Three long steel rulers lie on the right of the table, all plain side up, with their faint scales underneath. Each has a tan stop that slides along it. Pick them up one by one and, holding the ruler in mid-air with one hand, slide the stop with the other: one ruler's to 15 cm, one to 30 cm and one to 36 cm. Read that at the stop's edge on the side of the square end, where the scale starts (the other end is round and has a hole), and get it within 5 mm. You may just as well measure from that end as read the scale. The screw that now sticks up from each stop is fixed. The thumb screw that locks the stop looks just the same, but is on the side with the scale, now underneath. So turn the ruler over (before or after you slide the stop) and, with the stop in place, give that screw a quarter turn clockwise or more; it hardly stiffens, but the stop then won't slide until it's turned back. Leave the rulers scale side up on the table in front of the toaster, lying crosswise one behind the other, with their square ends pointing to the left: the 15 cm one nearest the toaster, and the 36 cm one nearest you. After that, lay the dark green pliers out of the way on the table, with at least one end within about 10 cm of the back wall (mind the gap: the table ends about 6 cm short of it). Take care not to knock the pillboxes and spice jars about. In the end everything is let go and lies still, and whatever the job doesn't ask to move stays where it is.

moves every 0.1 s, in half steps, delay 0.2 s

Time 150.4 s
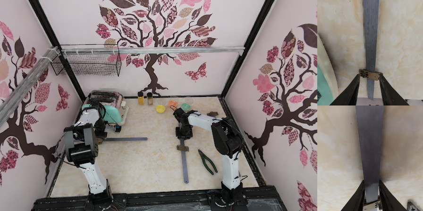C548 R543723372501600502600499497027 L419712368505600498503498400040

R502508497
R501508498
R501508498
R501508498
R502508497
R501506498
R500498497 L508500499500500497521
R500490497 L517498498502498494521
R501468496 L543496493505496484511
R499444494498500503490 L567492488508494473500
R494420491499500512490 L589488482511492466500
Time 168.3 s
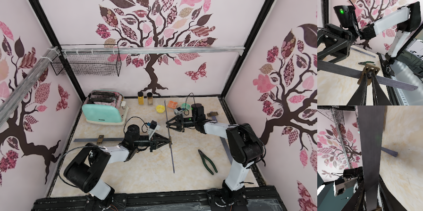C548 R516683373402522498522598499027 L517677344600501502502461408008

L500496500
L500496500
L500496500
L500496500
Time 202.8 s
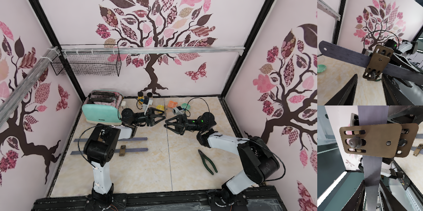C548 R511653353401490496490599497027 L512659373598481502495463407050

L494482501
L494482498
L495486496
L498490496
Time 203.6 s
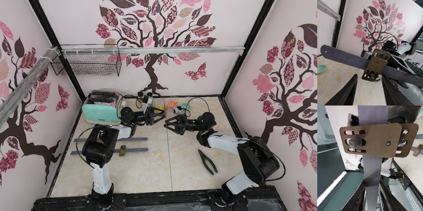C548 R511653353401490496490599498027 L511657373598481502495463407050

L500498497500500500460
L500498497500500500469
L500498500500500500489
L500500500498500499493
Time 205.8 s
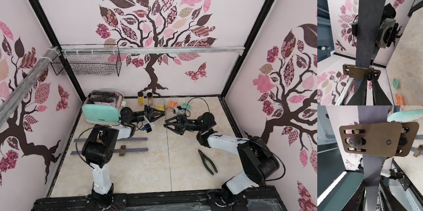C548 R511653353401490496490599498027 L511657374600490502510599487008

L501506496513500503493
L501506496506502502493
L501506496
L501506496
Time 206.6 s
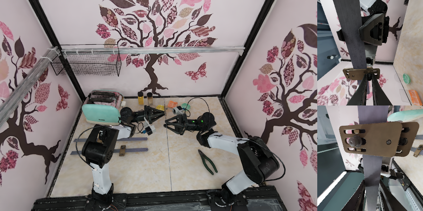C548 R511653353401490496490599498027 L511657374600491503509599505008

L501506498
L501506498
L501506498
L501504498
L501504498
L501504498
L501504498
L501504498
L501504498
L501504498
L501504498
L501504498
L501504498
L501504498
L500504500500500500540
L500504500500500500540
L499502504498498499540
R502494501 L500498510500494497520
R502494501 L500498510500494497513
R500494500 L500498510500494497500
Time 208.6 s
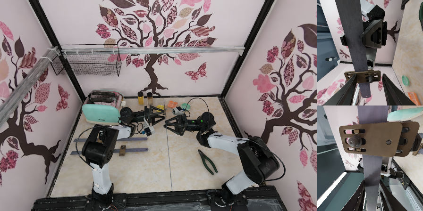C548 R511654353401491495491600496027 L511658372600493499507600505057

R500494500 L499498512500494497500
R500494500 L500498510500494497500
R502494501 L500500507
R500496500 L495500504
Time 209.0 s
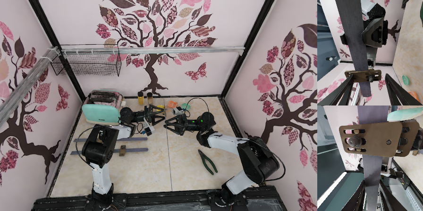C548 R511653353401491495491600496027 L511658373600492500508600505065

L492500501
L494502498470504500500
L494502498443508499500
L494502501404514497500
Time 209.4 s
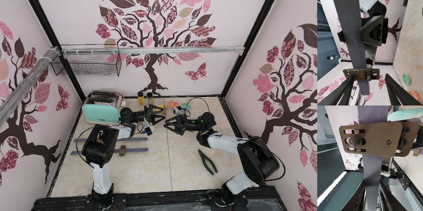C548 R511653353401490495490599498027 L511658373600491501509600504065

L494500501378518495500
L494500501358522495500
L494500501349522493500
L494500501344524494500
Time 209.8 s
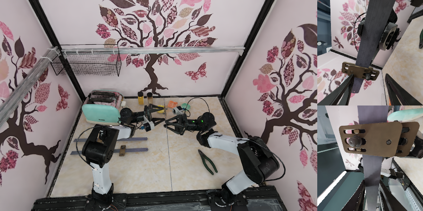C548 R511653353401490495490599498027 L510658373599489499509589454065

L494500501342524493500
L494500501342524493500
L494500501342524493500
L494500501344524494500
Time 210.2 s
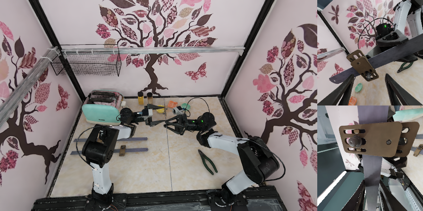C548 R511653353401490495490599498027 L510658373599485499505541409065

L494498501344524494500
L494498501344524494500
L494500501344524494500
L494500501344524494500
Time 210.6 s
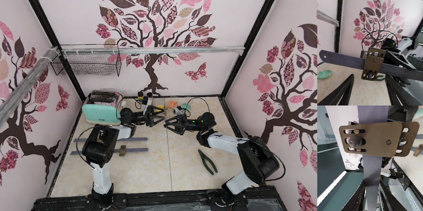C548 R511653353401490495490599498027 L510657373598481501495467406065

L494498501344524494500
L494500501361520494500
L494500501375518495500
L496496492417512497500
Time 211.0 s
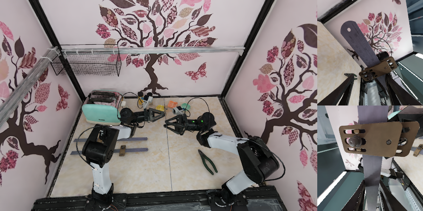C548 R511653353401490495490599498027 L510657373598480506484412456065

L495490484451508498500
L496480466478504503500
L497464455492502507500
L498454453502502507500
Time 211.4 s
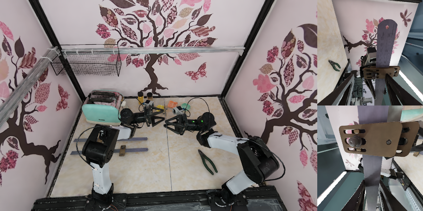C548 R511653353401490496490599498027 L510660373598483510482402502065

L502454458510502510500
L507472465509502514500
L509484469505502516500
L505486474506502515500
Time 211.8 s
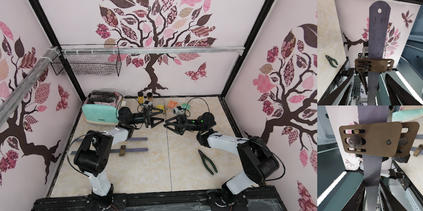C548 R511653353401490496490599498027 L509654368598486511485401503065

L509486482507502510500
L513484487511504506500
L517478488513504503500
L517470488516504499500
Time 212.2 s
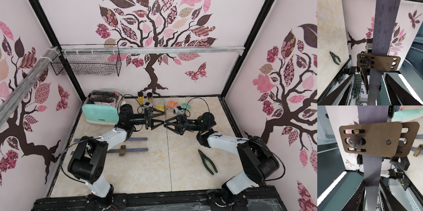C548 R511653353401490496490599498027 L511656366599494511493401507065

L514468491516504499500
L510468490517504498500
L506468492515504497500
L503468492515504497500
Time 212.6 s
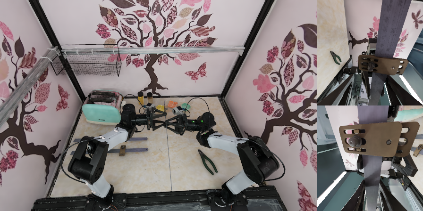C548 R511653353401490496490599498027 L513656366599495511494400507065

L502468491515504497500
L502468491515504497500
L503468490515504497500
L503470490514504498500
L502476491514504498500
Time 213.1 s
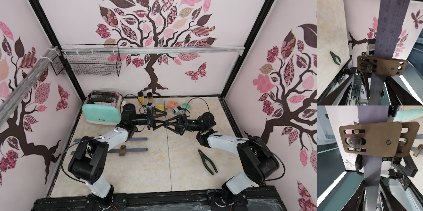C548 R511653353401490496490599498027 L513655366599495511494400507065

L499482492508504499500
L498488493
L499496494
hold
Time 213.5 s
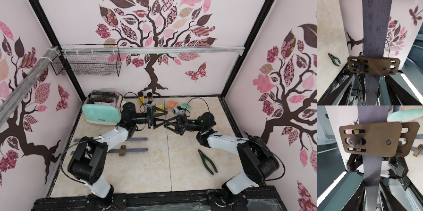C548 R511653353401490496490599498027 L514652365599493510493400501065

hold
hold
hold
L499500502500498500460
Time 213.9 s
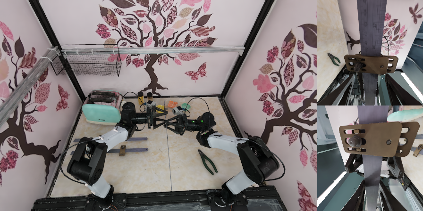C548 R511653353401490496490599498027 L514652365599493509493400501065

L499498502500498500460
L499496502500498500460
L499498502500500500473
L499498502500500500474
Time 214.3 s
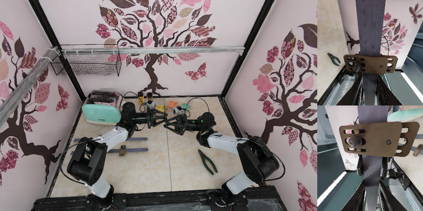C548 R511653353401490496490599497027 L514652365599493509493400501027

L499498502500500500474
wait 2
R500498500502500501540
R500498500502500501540
R500498500502500501539
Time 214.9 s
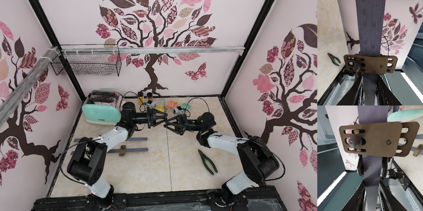C548 R511653353401490496490599498031 L514652365599493509493400501027

R500500500500500500510
R500500500500500500505
hold
hold
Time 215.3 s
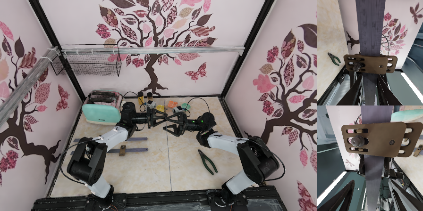C548 R511653353401490496490599498074 L514652365599493509493400501027

hold
R507502500
R514502501
R530514497501500498500 L496500499505498504490
R544526496502502494500 L491502498510498507490
R549550485508506486500 L482504497519498515490
R546560472519508479500 L474506498527496521490
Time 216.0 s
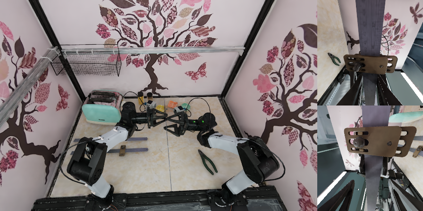C548 R514655355400490498490600498074 L514652364599494509494400500027

R536570462526510472500 L470512500532496527490
R530582465530512467500 L469520501534496531490
R521574473522510471500 L476530499524498528490
R523584480520514467500 L477536500523498533490
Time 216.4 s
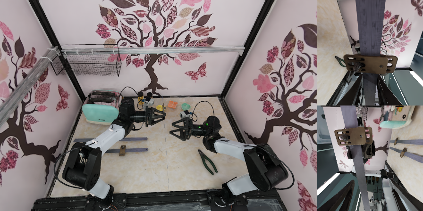C548 R520662351400499503499600507074 L511649364599501510502401485027

R529590479519516462500 L479538501523500535490
R525570481516512469500 L482530501518500529490
R530572477517510465500 L484528505520502533490
R535578477519510459500 L485538506518502539490
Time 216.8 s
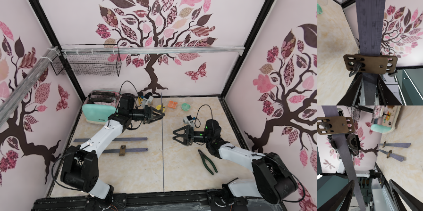C548 R523673348401513511515597518074 L509649365599512511515406469027

R546586470519510452500 L489534511522506544490
R554586468519510449500 L491540511521508549490
R561584469518508446500 L494552508518512552490
R569586469515508444500 L495558504516514555490
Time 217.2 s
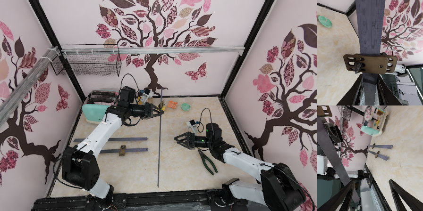C548 R529682345407531522536589529074 L507646368595527515531418452027

R576582467515506441500 L492560497513516555490
R581580464514506443500 L489558494513518555490
R586574463512504441500 L483562489512518554490
R592572462512504441500 L479564489510520556490
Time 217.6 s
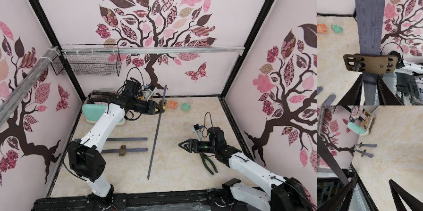C548 R537690343418548530556575535074 L508647370588544515544433440027

R595566462511502440500 L471570483509520557490
R597564458509502442500 L466572479509522557490
R571552463503500457500 L470566480502516544490
R572550462502500458500 L464566475500518543490
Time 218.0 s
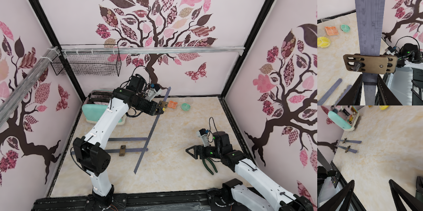C548 R552697340437566541577549540074 L505651370575564516553455428027

R578548461502500454500 L458570473503518545490
R562538465501500466500 L465562476499516537490
R566536463502500461500 L457568467500518540490
R575538461503500457500 L444578457499520544490
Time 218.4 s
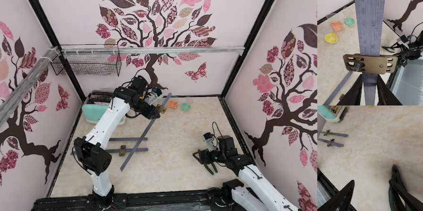C548 R561701337450574546585533541074 L501655368565574515555468423027

R561534466501500466500 L452568461496518538490
R554532466499500469500 L445562453498518536490
R548530466497498470500 L440558449500520536490
R547532468497498475500 L438562445499520534490
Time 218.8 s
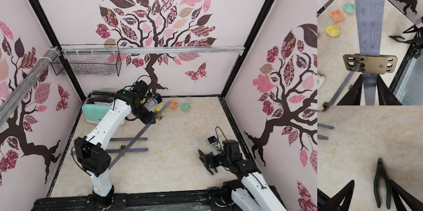C548 R571703334466578553591512541074 L495664365551585513553481417027

R537526471496498479500 L437562447499522534490
R525522474494498485500 L436568446497524533490
R515520477494496488500 L433574443496524535490
R510516480495498494500 L431574442494526534490
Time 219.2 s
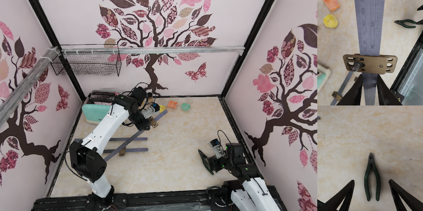C548 R577705333475580555592501540074 L487671358541591511549489413027

R506514482494500498500 L431572445494526531490
R502514484493500500500 L431574445493526530490
R499512484494500501500 L444558457492520524490
R499512484493500502500 L444558457490520523490
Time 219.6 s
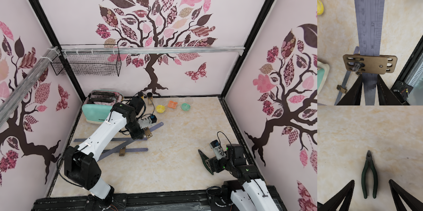C548 R579705332478581555591496541074 L479681350529596506539494408027

R497512485493500502500 L442562453487522523490
R497510488493498502500 L434572442485524526490
R497506490 L444558447486520522490
R496502495 L446558449485522519490
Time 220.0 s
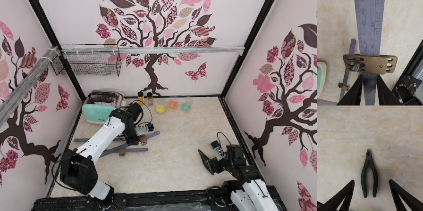C548 R579706331479582554591496540074 L472688345520598503530496405027

R495502496 L443562446483524519490
R496500499 L433572436480526523490
L445558443481522518490
L448558446482522517490
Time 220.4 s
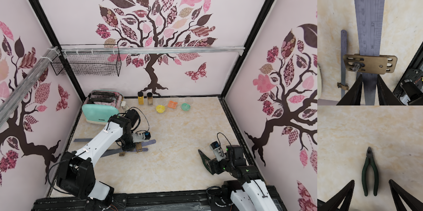C548 R579707330479582553591498541074 L465696340513599498521496402027

L448562446482524517490
L448564443481522518490
L454564448481520515490
L463560456483516512490
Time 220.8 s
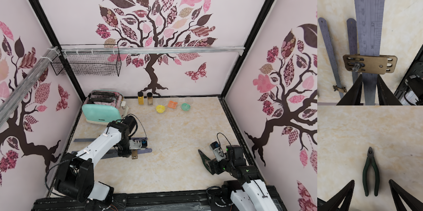C548 R579707330478582552591498541074 L458706334505600492510492401027

L471548463486512509490
L476548466487508507490
L480546470487504507490
L480544467485502506490
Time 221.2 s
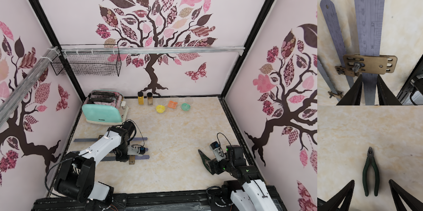C548 R579707330478582552591498541074 L456712333503600492505491400027

L480542470482502507490
L480542470482502507490
L481542468481502505490
L482538464481502505490
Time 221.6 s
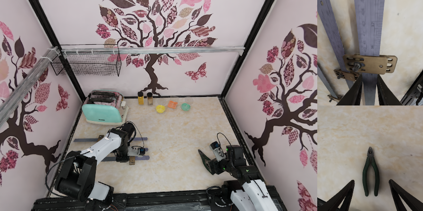C548 R579707330478582552591498541074 L456715334503600494503493400027

L483534467482500504490
L483534467480500503490
L483532467479500501490
L485530463479502501490
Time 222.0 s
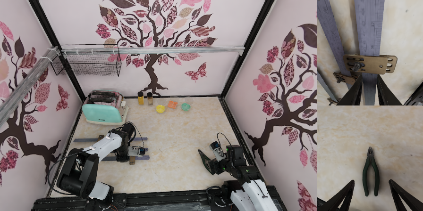C548 R579707330478582552591498541074 L456718335504600495503495400027

L488528460479502501490
L487524457479502501490
L487524455478502503490
L485524453476500505490
